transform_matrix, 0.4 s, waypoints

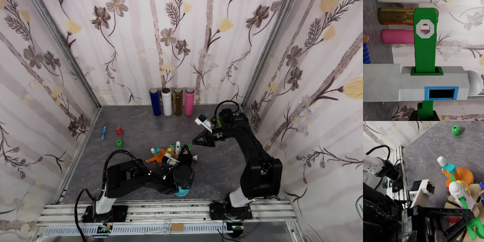R 249 -132 257, -6 90 -42, 82 -19 -54, 17. L 273 -91 160, 100 -6 2, -1 2 100, 11. Camera -141 -59 877, 64 -1 -77, -2 -100 0
right matrix: 0.569 0.820 -0.064 0.249 0.382 -0.194 0.904 -0.132 0.728 -0.538 -0.424 0.257; gripper: 0.017
left matrix: 0.061 -0.014 0.998 0.273 0.998 0.020 -0.061 -0.091 -0.019 1.000 0.015 0.160; gripper: 0.011

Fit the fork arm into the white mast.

right matrix: 0.570 0.819 -0.064 0.249 0.381 -0.195 0.904 -0.132 0.728 -0.540 -0.423 0.258
left matrix: 0.043 0.004 0.999 0.275 0.999 -0.017 -0.043 -0.086 0.017 1.000 -0.005 0.157; gripper: 0.000
